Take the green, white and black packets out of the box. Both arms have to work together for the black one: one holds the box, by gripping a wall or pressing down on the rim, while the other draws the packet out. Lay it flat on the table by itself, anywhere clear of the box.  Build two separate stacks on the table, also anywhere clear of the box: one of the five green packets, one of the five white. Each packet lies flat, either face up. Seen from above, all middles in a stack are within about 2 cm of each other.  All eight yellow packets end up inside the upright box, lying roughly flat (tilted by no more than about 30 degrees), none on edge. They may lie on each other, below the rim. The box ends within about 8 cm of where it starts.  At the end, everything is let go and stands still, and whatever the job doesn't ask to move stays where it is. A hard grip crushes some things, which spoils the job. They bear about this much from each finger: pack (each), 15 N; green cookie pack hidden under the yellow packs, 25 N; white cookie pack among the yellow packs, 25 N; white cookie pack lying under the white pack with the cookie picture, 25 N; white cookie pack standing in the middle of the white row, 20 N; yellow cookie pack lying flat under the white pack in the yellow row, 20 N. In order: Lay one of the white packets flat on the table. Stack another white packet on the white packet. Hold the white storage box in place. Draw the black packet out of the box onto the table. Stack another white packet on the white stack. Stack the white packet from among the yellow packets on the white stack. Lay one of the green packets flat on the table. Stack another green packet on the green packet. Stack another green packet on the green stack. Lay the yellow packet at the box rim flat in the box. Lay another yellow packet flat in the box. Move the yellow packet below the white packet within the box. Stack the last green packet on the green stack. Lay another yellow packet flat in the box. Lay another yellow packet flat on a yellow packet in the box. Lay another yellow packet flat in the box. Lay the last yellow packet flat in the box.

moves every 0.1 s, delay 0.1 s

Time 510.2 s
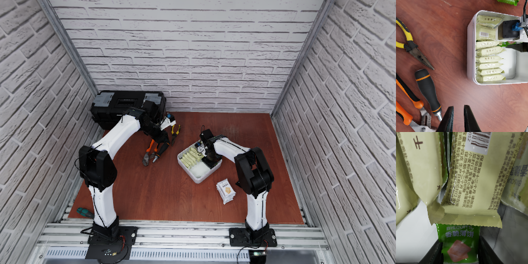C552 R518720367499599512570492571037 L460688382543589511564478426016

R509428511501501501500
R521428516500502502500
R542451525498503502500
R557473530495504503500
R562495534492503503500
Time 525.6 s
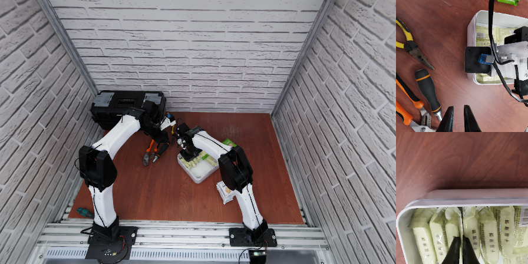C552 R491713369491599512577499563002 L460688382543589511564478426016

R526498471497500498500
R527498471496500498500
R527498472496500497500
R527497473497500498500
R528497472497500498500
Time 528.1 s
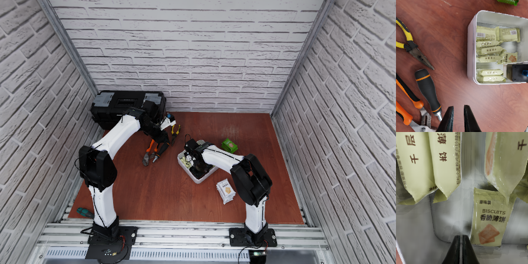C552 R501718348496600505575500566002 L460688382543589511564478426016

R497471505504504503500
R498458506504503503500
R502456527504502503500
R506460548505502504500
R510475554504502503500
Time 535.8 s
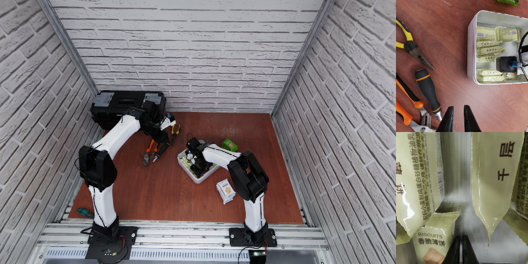C552 R503721354494600506575501566002 L460688382543589511564478426016

R500441521504502501500
R503455530503502500500
R509475531
R512495518498501497500
R510506505496500496500
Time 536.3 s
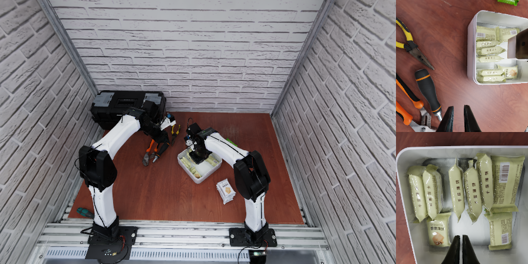C552 R502706366490599512577500564002 L460688382543589511564478426016

R507504496496499496500
R503499497
R502498499
R501498500
hold
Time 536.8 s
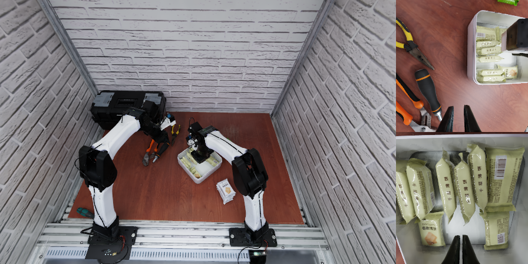C552 R503707365493599509577500564002 L460688382543589511564478426016

hold
hold
hold
hold
R494499513
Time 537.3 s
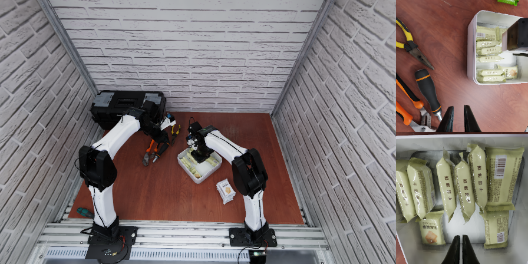C552 R504707365493599508577500564002 L460688382543589511564478426016

R489497524
R485498534
R487501533
R489504530
R491506530
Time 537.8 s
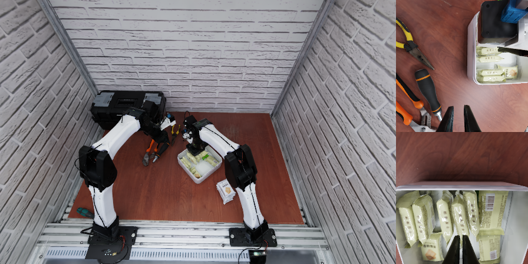C552 R495707380492599511576499565002 L460688382543589511564478426016

R497507519
R503508506
R508506496497501498500
R507504497
R506508498
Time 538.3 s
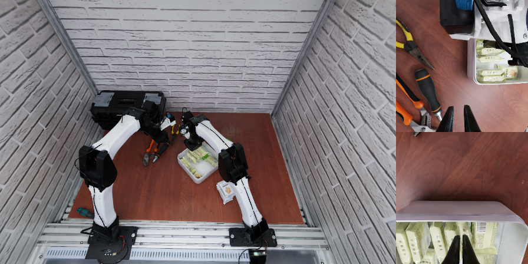C552 R494709383492599509576500565002 L460688382543589511564478426016

R506511498
R505513499
R503511502
R502506504
R502503504
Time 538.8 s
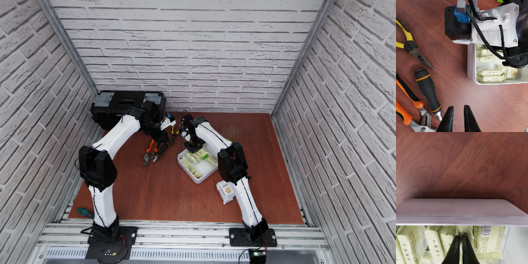C552 R495713382494600507576500565002 L460688382543589511564478426016

R502502504
R502501503
R502501503
R502501503
R502500503
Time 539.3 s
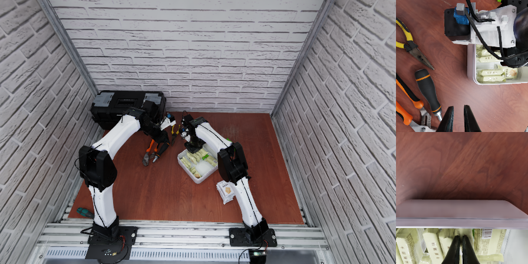C552 R495713382494600507576500565002 L460688382543589511564478426016

R502500502
R503500501
R504502500
R510501493
R515501487
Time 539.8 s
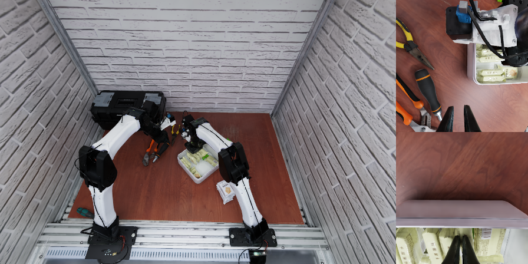C552 R495713382492599509576500565002 L460688382543589511564478426016

R520501482
R523502479
R521501477
R521501476498499498500
R521501475497499498500
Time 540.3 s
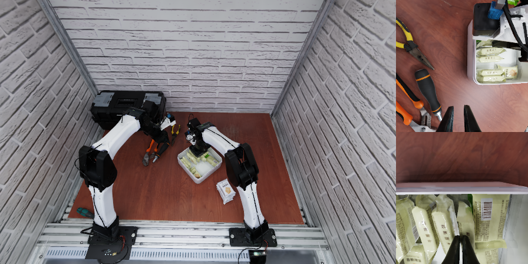C552 R502713376491599511577499564002 L460688382543589511564478426016

R521501475497499498500
R520501475497499498500
R520500475497499498500
R520500474497499498500
R520500474497499498500
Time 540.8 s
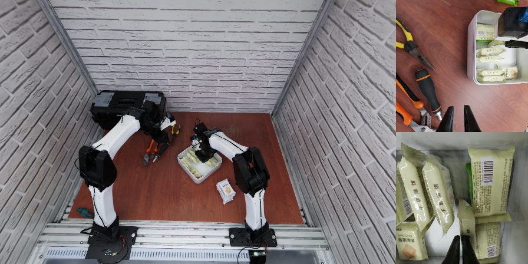C552 R510713368492599512577499564002 L460688382543589511564478426016

R515500480497499498500
R509499487497499499500
R503499492497499499500
R502499493497499499500
R504493493
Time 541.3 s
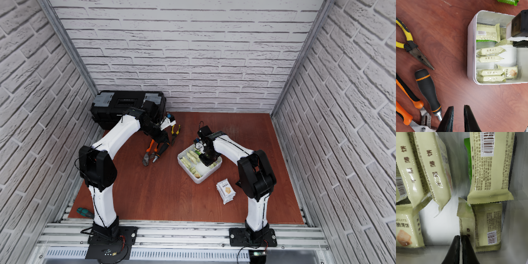C552 R513713365492599511577499564002 L460688382543589511564478426016

R506488494
R518490499
R529491504
R523496505
R513502500
R502508495499497499500
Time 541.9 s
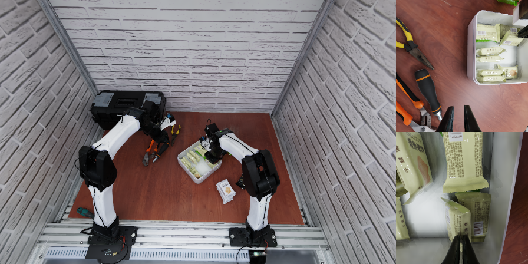C552 R522713367493599509579500562002 L460688382543589511564478426016

R495510496500497500500
R488504496
R482500493
R478497489
R477495487
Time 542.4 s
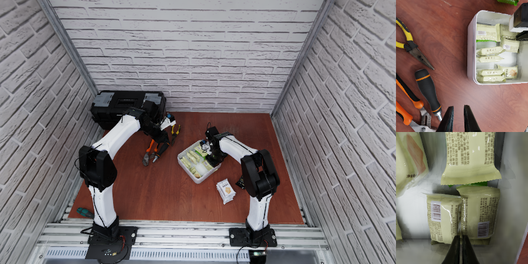C552 R520717363494600507576500565002 L460688382543589511564478426016

R478493487
R479490488502502501500
R484489492502502501500
R490490496502502501500
R495477499502502501500
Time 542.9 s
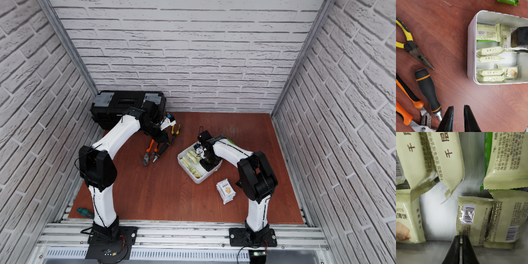C552 R514717359494600507576500565002 L460688382543589511564478426016

R496465500
R493462519
R489464539
R489481544
R494503537497500499500
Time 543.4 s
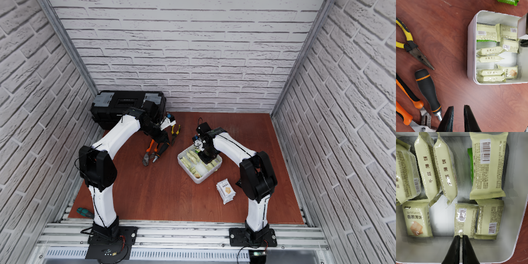C552 R510704371491599514577498564002 L460688382543589511564478426016

R499512515494499497500
R499507503495498498500
R497499498497498499500
R496496499
R495496500
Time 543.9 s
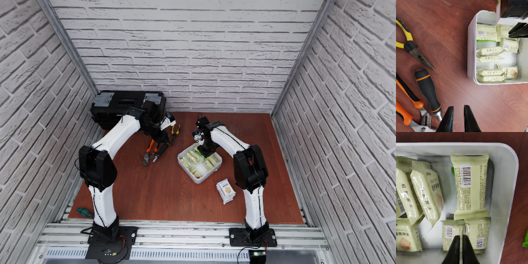C552 R511708374494599509577499564002 L460688382543589511564478426016

R496497500
R496499500
R498501499
R498502498
R499501498
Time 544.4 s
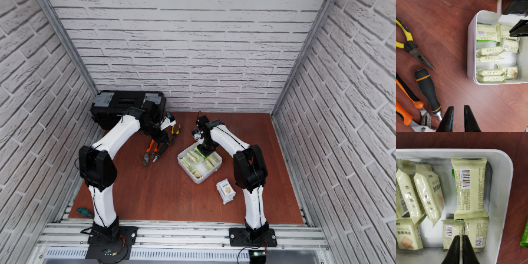C552 R511708375494599509577499564002 L460688382543589511564478426016

R499500499
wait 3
R504496488
R510492476
R515498465
R515499463503500502500
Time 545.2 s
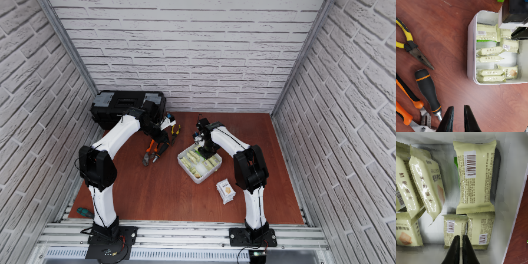C552 R514710367496600504577501564002 L460688382543589511564478426016

R508497478506500503500
R501496494506500503500
R496494505506501503500
R496494506505501503500
R498494503504501502500
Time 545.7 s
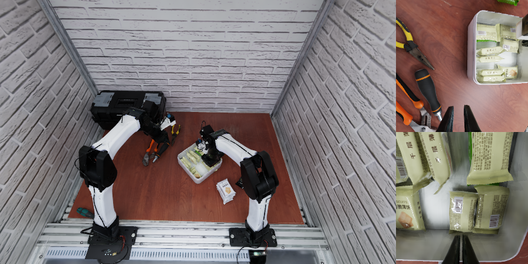C552 R516710362495600506576500565002 L460688382543589511564478426016

R498494501503501502500
R499495500
R500495500
R500497500
hold
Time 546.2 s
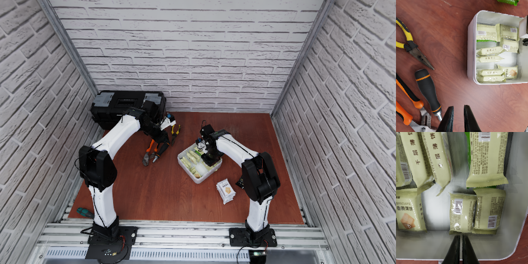C552 R516709362493599509576500564002 L460688382543589511564478426016

hold
R501509499
R500516500
R500523500
R499525502
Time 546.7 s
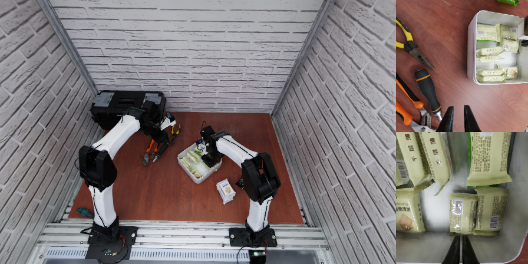C552 R516712361493599509577500564002 L460688382543589511564478426016

R499521503
R498518503
R498516503
R499516502
R500515501
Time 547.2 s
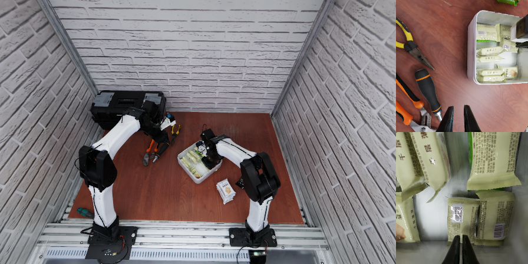C552 R516715362492599511577499564002 L460688382543589511564478426016

R500514500497499498500
R501513499497499498500
R501512499497499498500
R501511499498499498500
R501511499498499498500
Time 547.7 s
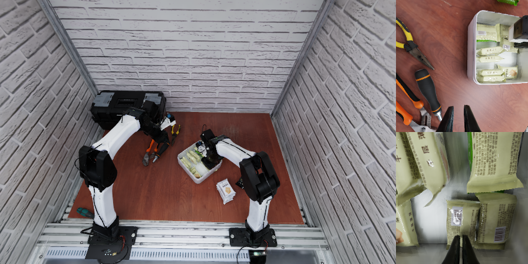C552 R516716362492599511577499564002 L460688382543589511564478426016

R501509499
R501506499
R501503499
hold
R501502500
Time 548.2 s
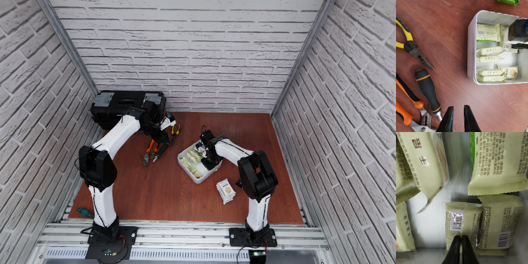C552 R516719362493599510577499564002 L460688382543589511564478426016

R501503500
R501503500
R501503500
R501502500
R501502500
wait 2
R496501505
R491500511
R491499511
R492499509
R495500505
R496500505
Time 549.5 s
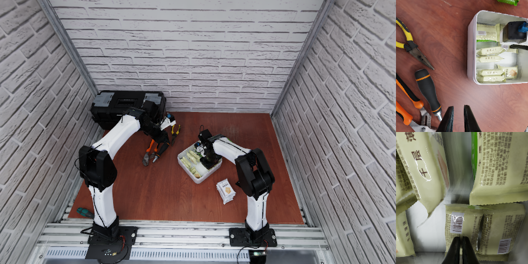C552 R515719363495600508576499565002 L460688382543589511564478426016

R496489505
R496479505
R495465509
R495453512
R493463524
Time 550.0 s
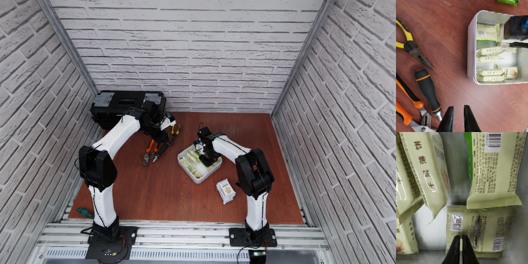C552 R513713367493599511576498565002 L460688382543589511564478426016

R493480533
R498496522496501499500
R504501507495501498500
R508495496496501499500
R506488497
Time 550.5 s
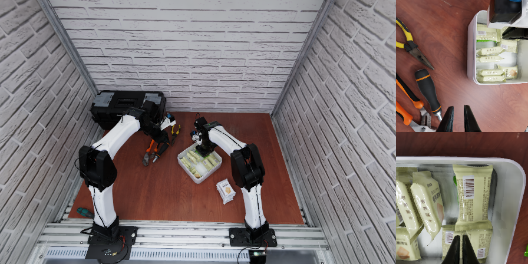C552 R509711375494599509576499565002 L460688382543589511564478426016

R504487500
R503487501
R502488501
R501490500
R500492499
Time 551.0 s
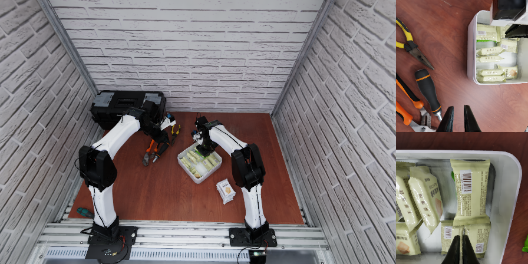C552 R511710375495600508576499565002 L460688382543589511564478426016

R499493500
R499493501
R499493502
R499495502
R499498501
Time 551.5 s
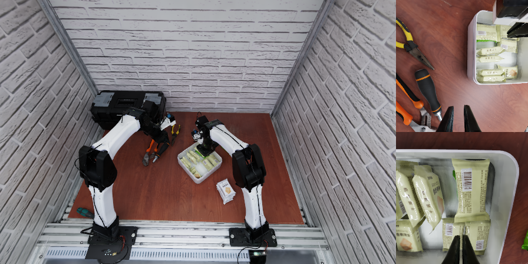C552 R510708375493599509576500565002 L460688382543589511564478426016

hold
hold
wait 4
R493499515502498497540
R487497530504497495540
R485510536505496494530
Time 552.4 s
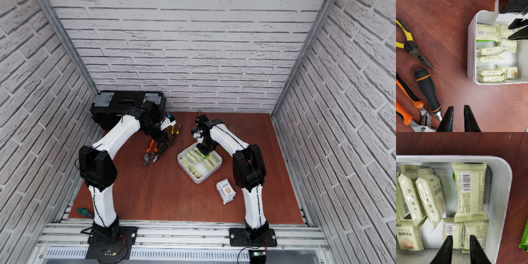C552 R508704380492599513576498565041 L460688382543589511564478426016

R489532529502496492509
R497539509497497491500
R498531504497497493500
R499517503500498495500
R498509504501499497500
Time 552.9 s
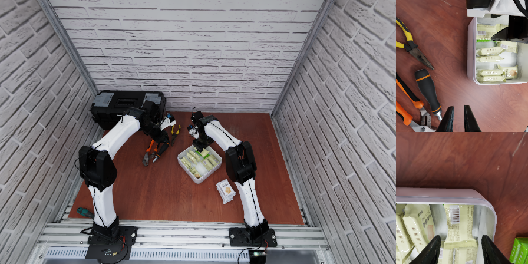C552 R506710386496599513574494567049 L460688382543589511564478426016

R498509504501499497500
R497509503
R498509503
R499510501
R501507500
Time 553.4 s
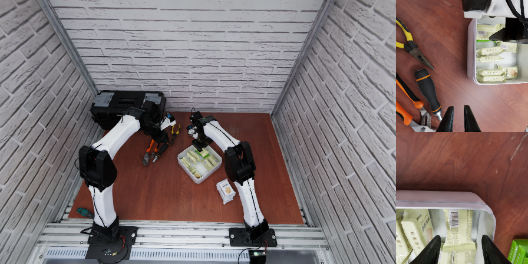C552 R505711387498599515573491568049 L460688382543589511564478426016

R501503500
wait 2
R500504499
R500506498
R501509497
R501512495498500501500
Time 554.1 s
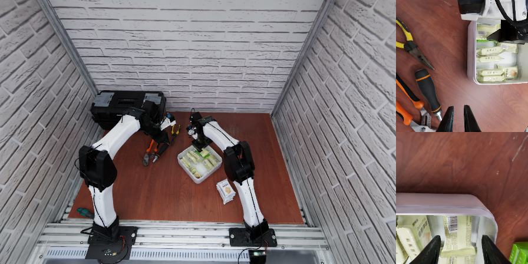C552 R505713388499599515573491568049 L460688382543589511564478426016

R501512495
R500510496
R499509497
R499509497
R499509497
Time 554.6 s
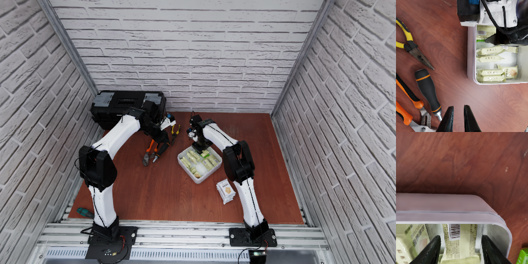C552 R506717387499599514573491568049 L460688382543589511564478426016

R499510497
R500508497
R500505497
R501504497
R501504496
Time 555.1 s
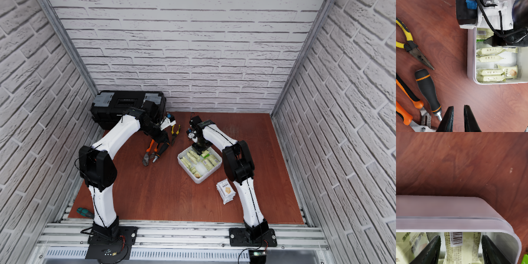C552 R505718387498599515573491568049 L460688382543589511564478426016

R501504496
R501504496
R501503496
R501502498
hold
hold
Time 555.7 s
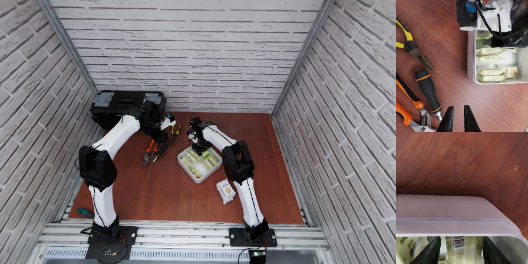C552 R505719386499599514573492568049 L460688382543589511564478426016

hold
R500499500500500500495
R500499500500500500495
R500498500500500500495
R500499500500500500495
R500499500500500500495
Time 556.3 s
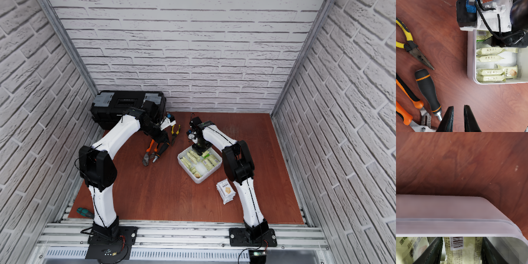C552 R505719386498599514573492568042 L460688382543589511564478426016

R500499500500500500495
hold
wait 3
R500491500
R500483500
R507482492
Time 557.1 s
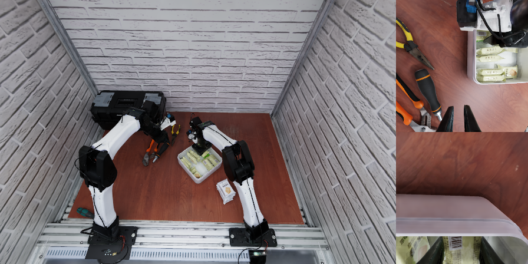C552 R505718386499599513573492568039 L460688382543589511564478426016

R514483484501502500500
R522486473
R523484472502503501500
R522483477505503502500
R522486481506504503500
